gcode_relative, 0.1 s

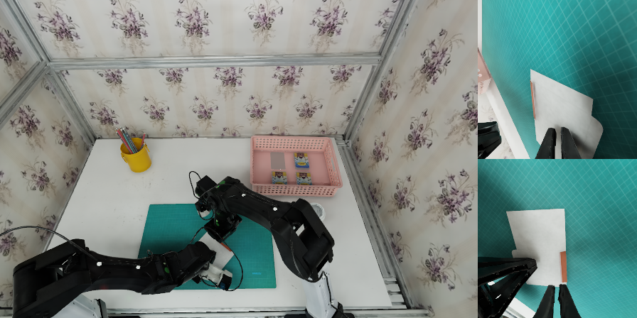R 246 -22 62, -10 11 -99, 71 -69 -14, 3. L 206 10 19, 54 -42 -73, -58 44 -69, 4. Camera -115 -77 881, 64 0 -76, -1 -100 0

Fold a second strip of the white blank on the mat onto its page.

T1 G91 G1 X-2.9 Y-1.4 Z-1.6 A0.2 B0.0 C-4.1 S25.3
T2 G91 G1 X0.0 Y0.0 Z0.0 A0.0 B0.0 C0.0 S3.4
